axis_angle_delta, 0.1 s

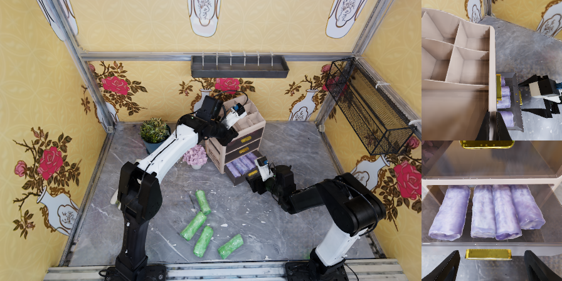R 372 -147 59, 75 44 -49, 50 -87 0, 73. L 432 -48 259, 38 -68 -63, -88 -48 0, 8. Camera -140 63 885, 65 -2 -76, -2 -100 1

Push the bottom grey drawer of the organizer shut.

right position: 4.3 2.6 0.7; rotation: 0.42 -0.91 -0.01 3.3; gripper: 7.4
left position: 0.8 0.1 -0.3; rotation: 0.00 -0.04 1.00 2.5; gripper: 0.0
